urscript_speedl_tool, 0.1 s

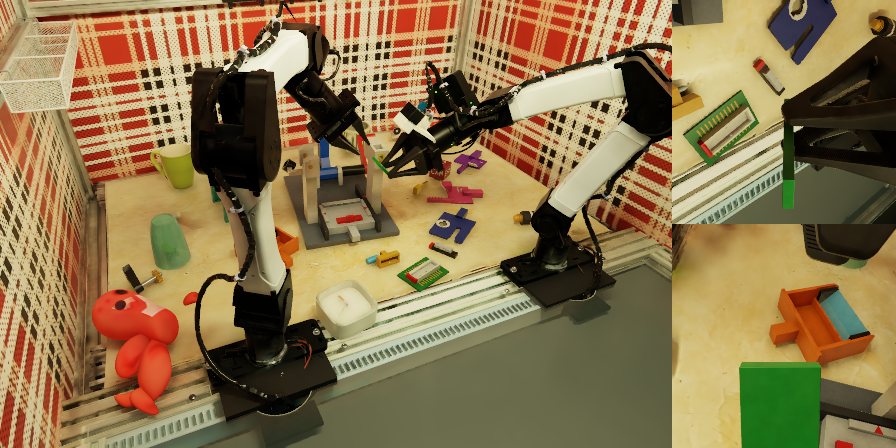R 109 439 817, -85 41 -32, -42 -18 89, 23. L 44 377 796, 62 77 16, 74 -64 20, 22. Camera 640, 0 58 82, 100 0 0

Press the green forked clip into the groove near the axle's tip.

speedl(in_tool([-0.003, 0.003, 0.000, -0.02, -0.02, 0.00]), a=5) # right
rq_move(255) # right
speedl(in_tool([0.000, 0.000, 0.000, 0.00, 0.00, 0.00]), a=5) # left
rq_move(195) # left
